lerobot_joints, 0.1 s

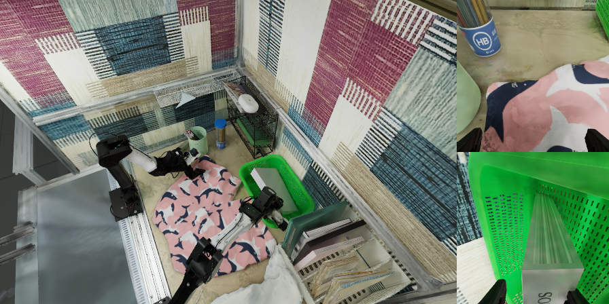R joints 21 137 119 -23 10 104, 611 -97 116, 75 11 -65, -66 0 -75, 52. L joints -2 88 24 36 -4 -1, 383 303 64, 87 4 -49, 4 -100 -1, 94. Camera 199 -425 1152, 27 54 -80, 90 -44 0
{"right_j1.pos": 20.7, "right_j2.pos": 137.0, "right_j3.pos": 119.2, "right_j4.pos": -23.2, "right_j5.pos": 9.9, "right_j6.pos": 103.5, "right_grip.pos": 56, "left_j1.pos": -1.8, "left_j2.pos": 88.3, "left_j3.pos": 23.7, "left_j4.pos": 36.0, "left_j5.pos": -3.5, "left_j6.pos": -1.1, "left_grip.pos": 100}

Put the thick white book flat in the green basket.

{"right_j1.pos": 20.4, "right_j2.pos": 138.9, "right_j3.pos": 125.4, "right_j4.pos": -32.2, "right_j5.pos": 7.7, "right_j6.pos": 106.1, "right_grip.pos": 57, "left_j1.pos": -1.8, "left_j2.pos": 88.3, "left_j3.pos": 23.7, "left_j4.pos": 36.0, "left_j5.pos": -3.5, "left_j6.pos": -1.1, "left_grip.pos": 100}
